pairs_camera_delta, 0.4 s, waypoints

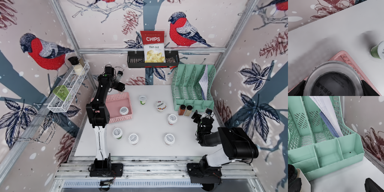R 442 134 882, 39 -55 74, 91 36 -21, 85. L -199 -71 968, 23 16 96, 90 33 -28, 71. Camera 878, -1 -65 -76

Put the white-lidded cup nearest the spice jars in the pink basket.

R: position x=+0 y=+0 z=+0 | L: position x=+9 y=+6 z=-9 rotation rx=-1.0 ry=+3.0 rz=+1.9 grip=-4
